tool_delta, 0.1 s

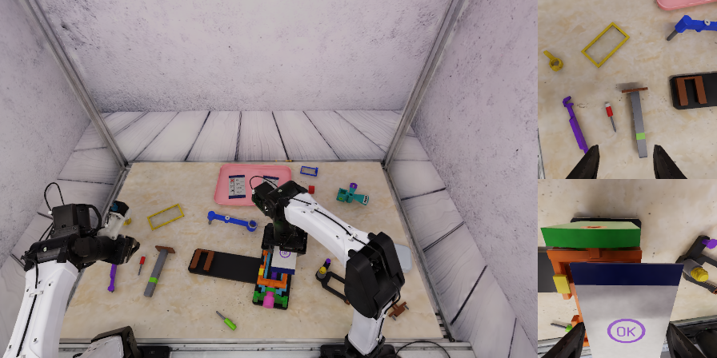R 44 747 383, 5 100 -2, 99 -5 -16, 68. L -391 699 380, 15 83 54, 97 0 -26, 44. Camera 892, 0 75 66, 100 0 0

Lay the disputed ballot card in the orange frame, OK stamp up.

R491481496500504502497 L500500500500500500499
